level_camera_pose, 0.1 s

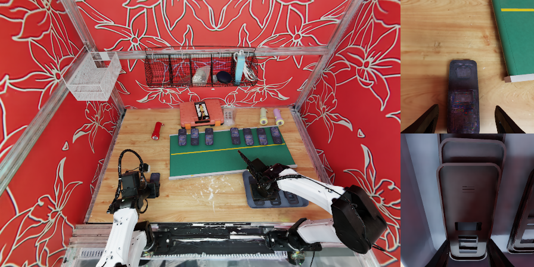R 252 838 269, 0 100 -1, 100 0 5, 46. L -247 814 324, 9 78 62, 99 -10 -3, 67. Camera 864, -2 79 61, 100 2 0
R563709317500600499600500505046 L438704331509578562599490497067

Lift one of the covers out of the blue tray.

R563707317500600499600500505001
